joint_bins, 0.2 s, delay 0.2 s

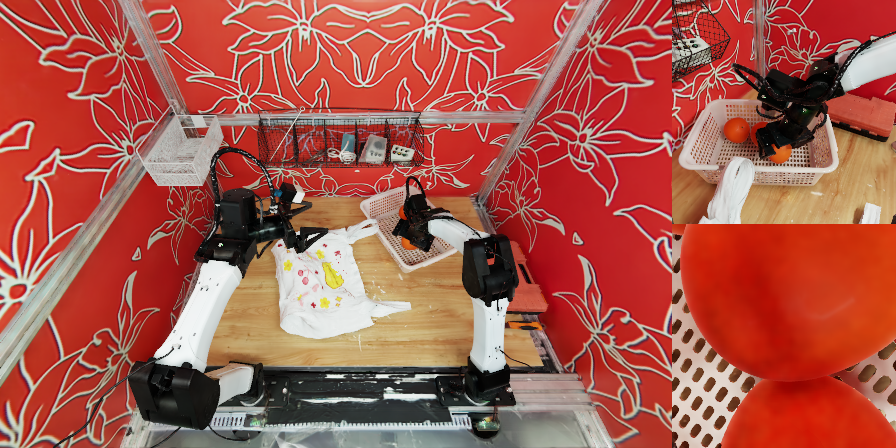R joints 14 124 94 -40 5 43, 486 -203 50, 38 0 -93, -47 -87 -19, 92. L joints -7 71 69 -18 55 15, 318 124 367, 43 -88 -18, -90 -44 3, 92. Camera -126 68 875, 64 1 -77, 0 -100 -1

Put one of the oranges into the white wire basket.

128 129 130 126 128 127 153 128 128 128 128 128 128 255
